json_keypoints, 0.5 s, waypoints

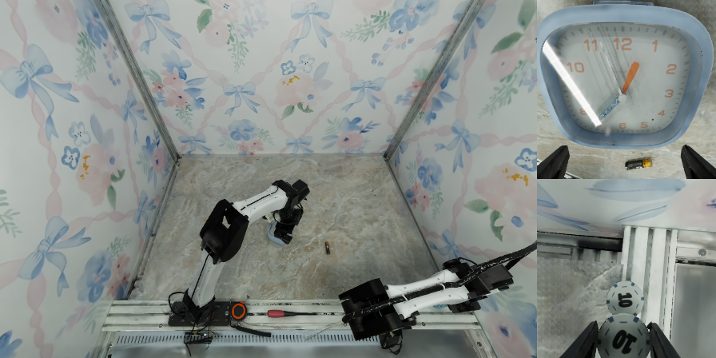R 30 -490 118, 3 -48 -88, -100 -8 1, 39. L 272 -13 62, -12 -18 -98, 90 -44 -2, 91. Camera -122 73 875, 63 0 -77, 0 -100 0
{"right": {"points": [26.1, -432.5, 223.4, 59.2, -487.4, 117.8, 0.8, -492.2, 118.3]}, "left": {"points": [285.7, 8.7, 179.2, 321.4, -37.7, 60.7, 221.9, 10.7, 63.5]}}

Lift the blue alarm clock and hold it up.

{"right": {"points": [26.8, -453.1, 201.8, 58.1, -510.3, 97.6, 4.8, -514.7, 97.7]}, "left": {"points": [283.0, 5.2, 150.8, 319.2, -42.5, 32.9, 219.8, 7.8, 34.6]}}
